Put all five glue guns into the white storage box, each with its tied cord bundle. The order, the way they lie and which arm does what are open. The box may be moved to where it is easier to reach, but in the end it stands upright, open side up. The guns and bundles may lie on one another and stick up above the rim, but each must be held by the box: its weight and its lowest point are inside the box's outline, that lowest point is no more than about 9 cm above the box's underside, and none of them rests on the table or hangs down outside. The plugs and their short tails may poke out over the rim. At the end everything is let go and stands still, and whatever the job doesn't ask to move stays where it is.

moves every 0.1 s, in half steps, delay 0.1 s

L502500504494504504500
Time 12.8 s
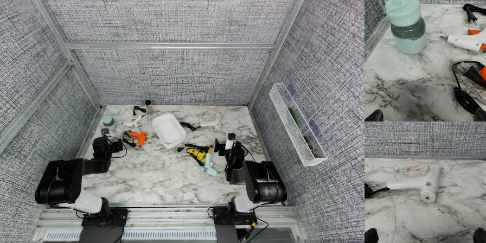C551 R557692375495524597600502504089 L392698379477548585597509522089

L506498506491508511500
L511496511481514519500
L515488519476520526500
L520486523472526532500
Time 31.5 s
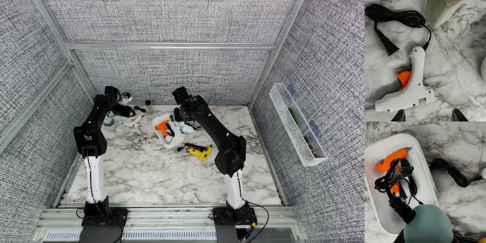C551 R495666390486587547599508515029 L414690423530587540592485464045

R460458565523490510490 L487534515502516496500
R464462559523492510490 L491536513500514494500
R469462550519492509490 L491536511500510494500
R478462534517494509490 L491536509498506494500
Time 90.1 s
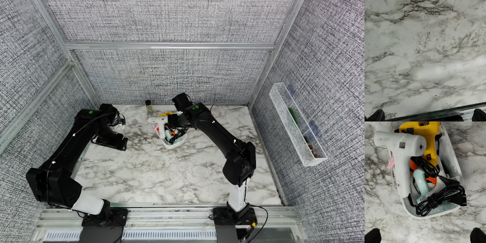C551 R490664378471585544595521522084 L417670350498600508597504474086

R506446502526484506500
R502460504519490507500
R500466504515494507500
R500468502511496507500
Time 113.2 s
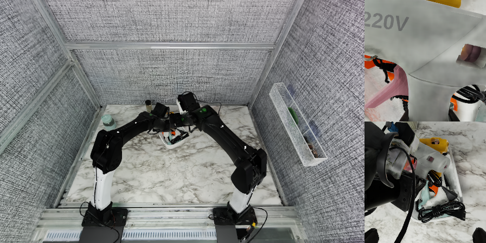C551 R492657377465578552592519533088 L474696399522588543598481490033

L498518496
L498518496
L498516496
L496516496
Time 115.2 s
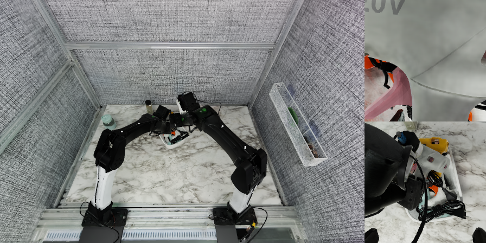C551 R492657377465578552592519533088 L473702399517589542599486491047

L480394469503502490500
L465364454503502490500
L469366458503502488508
L453362451503504490508
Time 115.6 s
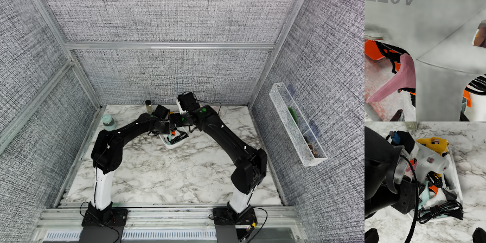C551 R492657377465578552592519533088 L471697395516590541599487490049

L432376440499504492500
L415396432494506496510
L413402430494506494510
L425412433494510494506
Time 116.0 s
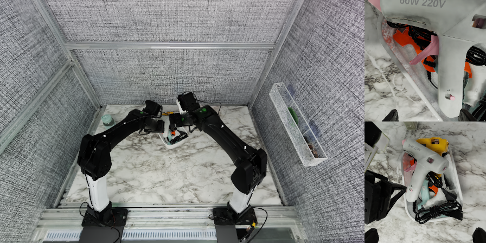C551 R492657377465578552592519533088 L461685389514590541599489490062

L429420431494510494511
L431424429494510494511
L433424428493510492506
L439424432495510492509
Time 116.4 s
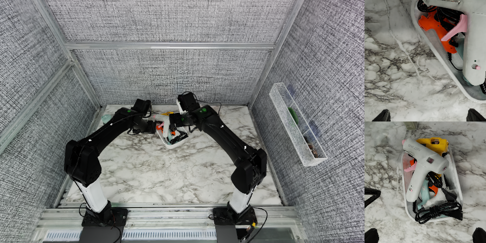C551 R492657377465578552592519533088 L449680382511593536599493488075

L448428437495510490509
L458436441495510490505
L468442446497508490500
L475446452499506490500
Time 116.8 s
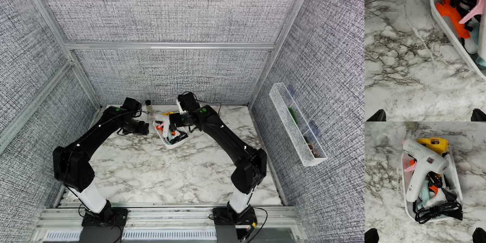C551 R492657377465578552592519533088 L440675377509594533599495486084

L487448459501506488500
L487448463501504486505
L490448465501504486505
L488448465503502486500
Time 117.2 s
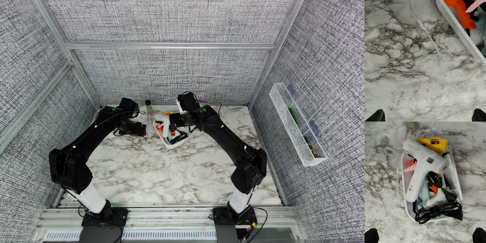C551 R492657377465578552592519533088 L437675374508595530599496484087

L490444465505502486500
L490442467505502486500
L490444467505502486500
L494450470503502486500
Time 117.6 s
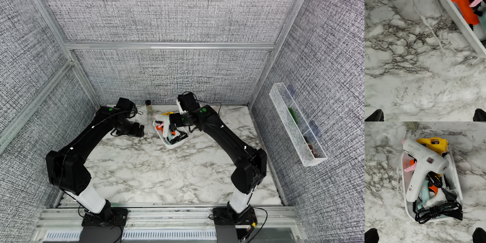C551 R492657377465578552592519533088 L434674373508595529599497483088

L500450472505502486500
L504450474505502484500
L504450478507500483500
L504450478507500483500
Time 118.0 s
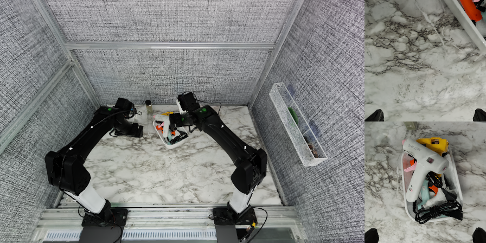C551 R492657377465578552592519533088 L433674372508596528598497482088

L505448480507500483500
L505454482507500485500
L505466488505500490500
L506480496504500494500
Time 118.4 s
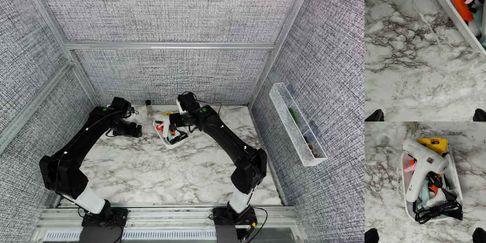C551 R492657377465578552592519533088 L433669369512595530598493482088

L504492500
L502496504
L500496504
L500498504
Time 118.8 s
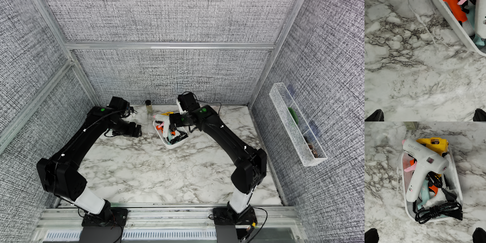C551 R492657377465578552592519533088 L434667369515594530598491482088

hold
hold
hold
hold
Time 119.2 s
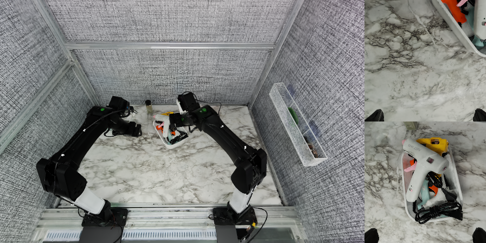C551 R492657377465578552592519533088 L434667369515594530598491482088

hold
hold
hold
hold
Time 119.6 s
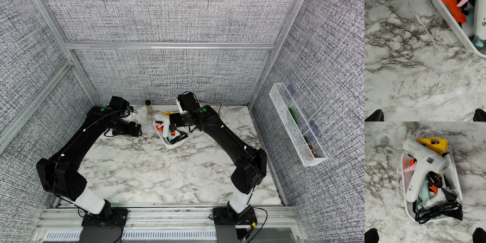C551 R492657377465578552592519533088 L434667369515594530598490482088

hold
hold
hold
hold
